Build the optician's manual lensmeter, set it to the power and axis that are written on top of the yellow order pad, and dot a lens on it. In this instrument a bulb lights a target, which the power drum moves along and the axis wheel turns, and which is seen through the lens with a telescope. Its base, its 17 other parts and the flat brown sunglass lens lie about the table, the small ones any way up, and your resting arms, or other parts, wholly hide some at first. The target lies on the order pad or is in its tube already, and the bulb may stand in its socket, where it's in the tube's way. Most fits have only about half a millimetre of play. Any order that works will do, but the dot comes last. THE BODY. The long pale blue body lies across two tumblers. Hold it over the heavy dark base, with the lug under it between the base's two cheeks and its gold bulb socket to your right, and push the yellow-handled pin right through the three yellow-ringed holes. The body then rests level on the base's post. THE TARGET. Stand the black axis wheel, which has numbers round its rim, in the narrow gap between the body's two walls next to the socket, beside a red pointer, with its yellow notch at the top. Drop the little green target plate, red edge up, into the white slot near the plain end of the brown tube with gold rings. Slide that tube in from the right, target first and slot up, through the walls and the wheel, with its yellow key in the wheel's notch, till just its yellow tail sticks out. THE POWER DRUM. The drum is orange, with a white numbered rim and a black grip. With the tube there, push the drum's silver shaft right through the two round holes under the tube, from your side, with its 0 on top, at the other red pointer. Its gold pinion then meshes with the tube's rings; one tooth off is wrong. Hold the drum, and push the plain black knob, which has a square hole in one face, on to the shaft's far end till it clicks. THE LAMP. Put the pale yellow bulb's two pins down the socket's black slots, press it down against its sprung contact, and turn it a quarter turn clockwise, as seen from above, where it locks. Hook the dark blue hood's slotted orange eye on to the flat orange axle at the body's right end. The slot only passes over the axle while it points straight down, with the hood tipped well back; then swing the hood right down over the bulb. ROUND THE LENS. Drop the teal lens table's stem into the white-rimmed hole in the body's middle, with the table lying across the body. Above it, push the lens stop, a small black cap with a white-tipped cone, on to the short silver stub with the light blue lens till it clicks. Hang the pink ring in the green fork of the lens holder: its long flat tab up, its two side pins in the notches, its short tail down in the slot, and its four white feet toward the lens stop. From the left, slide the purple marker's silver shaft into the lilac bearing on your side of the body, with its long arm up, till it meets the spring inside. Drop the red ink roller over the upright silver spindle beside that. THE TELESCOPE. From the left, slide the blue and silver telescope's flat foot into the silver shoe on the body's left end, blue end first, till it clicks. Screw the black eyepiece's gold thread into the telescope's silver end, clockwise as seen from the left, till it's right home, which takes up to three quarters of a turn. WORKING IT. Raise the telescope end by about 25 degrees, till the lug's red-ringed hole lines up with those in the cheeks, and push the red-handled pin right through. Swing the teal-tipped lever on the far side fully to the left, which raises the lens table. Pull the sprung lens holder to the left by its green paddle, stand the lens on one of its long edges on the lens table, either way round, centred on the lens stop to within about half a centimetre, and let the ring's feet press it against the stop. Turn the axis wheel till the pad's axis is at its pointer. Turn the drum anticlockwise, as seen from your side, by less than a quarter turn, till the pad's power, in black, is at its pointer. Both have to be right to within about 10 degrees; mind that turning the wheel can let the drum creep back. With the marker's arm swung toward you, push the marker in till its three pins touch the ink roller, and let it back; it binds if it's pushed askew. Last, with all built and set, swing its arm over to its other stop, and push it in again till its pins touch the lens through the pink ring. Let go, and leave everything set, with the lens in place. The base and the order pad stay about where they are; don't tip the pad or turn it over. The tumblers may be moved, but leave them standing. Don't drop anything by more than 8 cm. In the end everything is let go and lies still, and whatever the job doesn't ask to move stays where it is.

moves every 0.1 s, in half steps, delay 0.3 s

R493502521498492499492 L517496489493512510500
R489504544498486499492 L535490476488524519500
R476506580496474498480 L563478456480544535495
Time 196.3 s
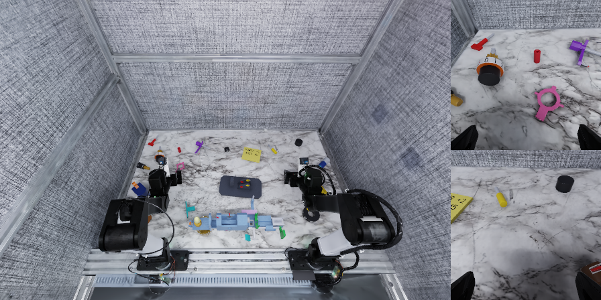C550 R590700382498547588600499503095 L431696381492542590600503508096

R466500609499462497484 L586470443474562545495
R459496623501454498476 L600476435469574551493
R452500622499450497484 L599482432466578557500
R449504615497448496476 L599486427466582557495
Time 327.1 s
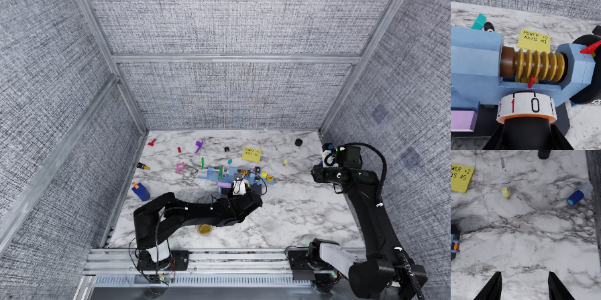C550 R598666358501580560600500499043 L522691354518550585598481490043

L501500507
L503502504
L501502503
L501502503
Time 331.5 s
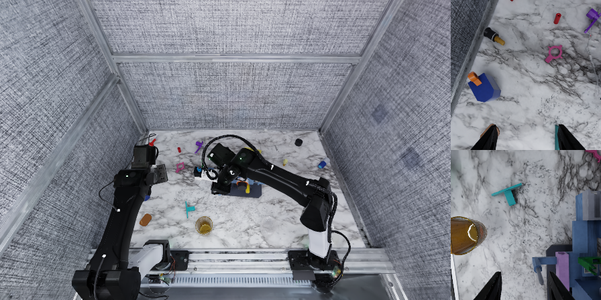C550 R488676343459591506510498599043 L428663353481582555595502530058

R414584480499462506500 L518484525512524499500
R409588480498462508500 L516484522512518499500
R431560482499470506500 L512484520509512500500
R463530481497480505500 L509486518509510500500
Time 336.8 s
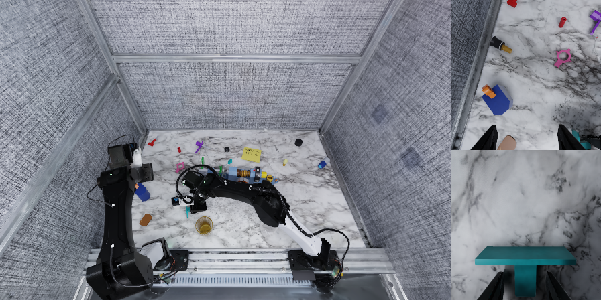C550 R462716338459591491476499597039 L418663356488581558598500521058

R500498500500500500468
R500498500500500500485
R500498500500500500491
R500498500500500500491
R500498500500500500491
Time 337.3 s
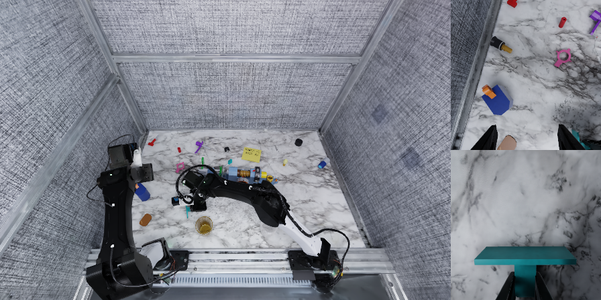C550 R462716338459591491476499597017 L418663356488581558598500521058

R500482500
R500466500
R501442498
R498418499
R495428502
R497444501
R503466499
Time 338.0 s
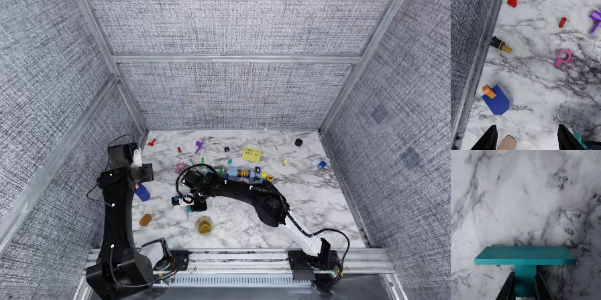C550 R462714338460591490476501597017 L418663356488581558598500521058

R503470499
R497468501
R496468503
R494468503503500506490
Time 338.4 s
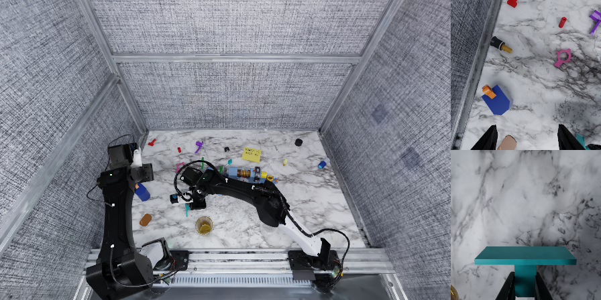C550 R462710337461591490476501597017 L418663356488581558598500521058

R494468503503500506490
R494472503503500506490
R494480503
R497492501
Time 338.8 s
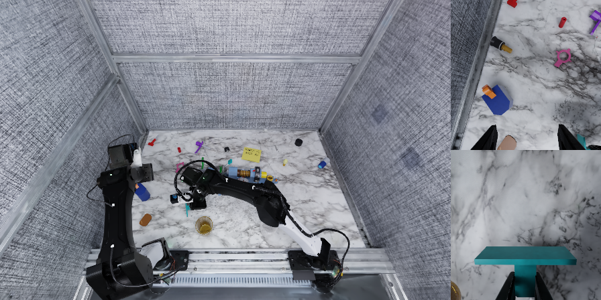C550 R462709337461591489476501597017 L418663356488581558598500521058

hold
R500506500
R500506500
R500506500
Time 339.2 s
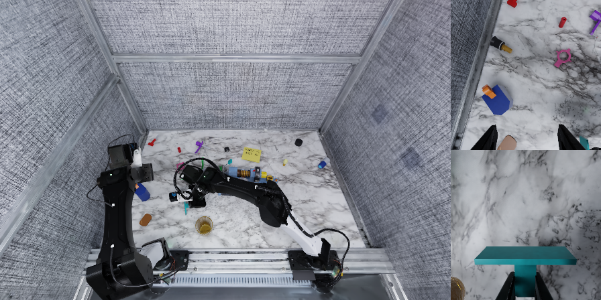C550 R462705338458591491476499597017 L418663356488581558598500521058

R500506500
R500506500
R500506500
R500506500
R500506500
R500506500
R510488503500504509490 L518498496500516500500
R520470506500508518490 L537496490497532501500
R526438502499512529490 L569492480496558503507
R516402508501514546490 L594486470498578504507
R507390513502514553490 L611478465501592503508
R502398510500512552490 L615476461503598504505
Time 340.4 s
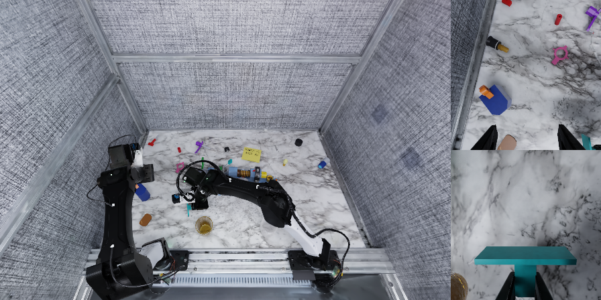C550 R466707336458590491478500598017 L421664355492582557599501514059

R496412507500510547490 L618478460505600503507
R498424504497508544490 L620482456506602501505
R506422501497506544490 L619480454511602497507
R510412503500506547490 L620478452513602496505
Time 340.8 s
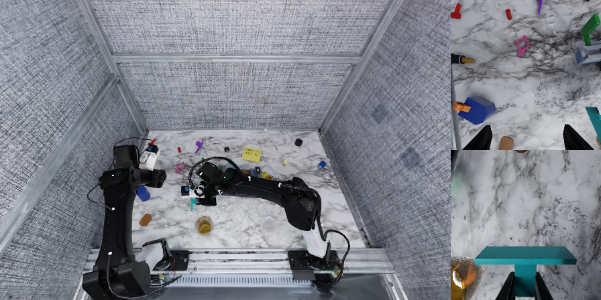C550 R471692337441581497487494599017 L436661351514582555596503472069

R517406502501504555490 L620478452515600492508
R521404502503504563490 L622480453516600490505
R535410502506502575490 L620480452519598485507
R546412503510500589490 L620478452520596483505
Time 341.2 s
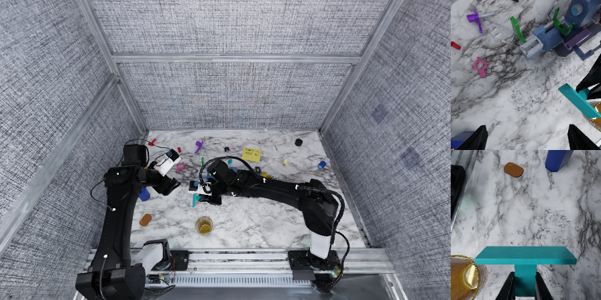C550 R475684337428569500494493600017 L453659346538581545571506430078

R555416502518494600490 L618474451523596478508
R561408500527488609490 L618470451525594474505
R534406500527486586490 L582476464518566478500
R516408495527486566490 L547480475511540483500
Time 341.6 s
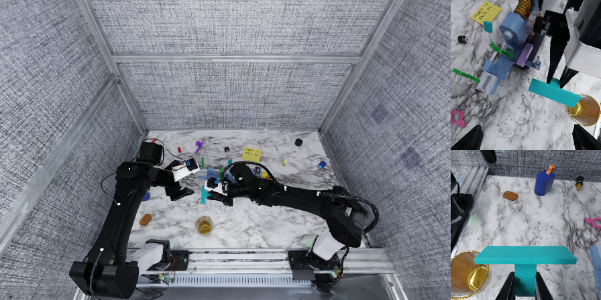C550 R486678337411545505502492600017 L471657340559576527530511405087

R502426492520488544490 L520482488507518486500
R493454492514490525490 L513484493504510488500
R496484495507494513490 L511488492501508489500
R496500498502496505490 L508488493500506491500
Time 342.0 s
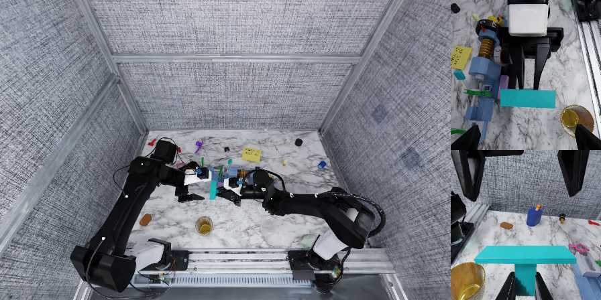C550 R492670338401512506504485599017 L482656336569571512500517401091

R497508501 L507490495499504493500
R497512501 L504494497
R499510502 L501496498
R502504501
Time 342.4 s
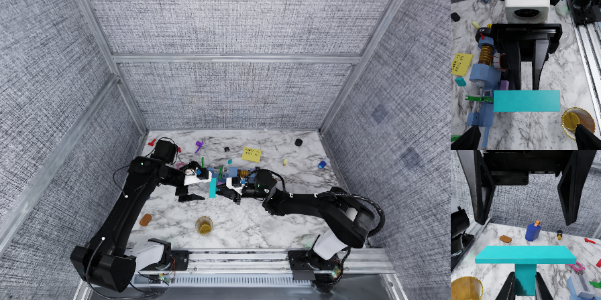C550 R492665337400504504503481598017 L483655335572569511497518402091

hold
hold
hold
hold
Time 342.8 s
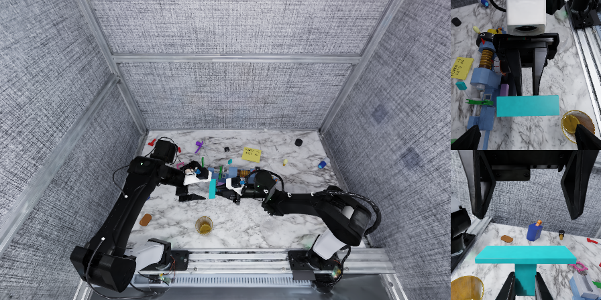C550 R491666337400504503502481598017 L484654335573567510496519402091

L505508498
L512512499501498503500
L515516501
L517522502502496505500
L513526505501494507500
L511526506503494508500
L509526509503494506500
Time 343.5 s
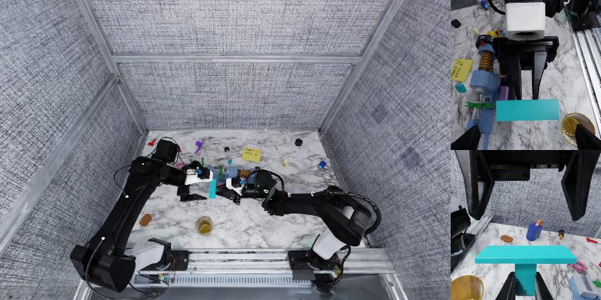C550 R491666337400504503502481598017 L485654335574567509496518402091

L509526509503494506500
L505522507504494505500
L507520508504494505500
L507520508504494505500
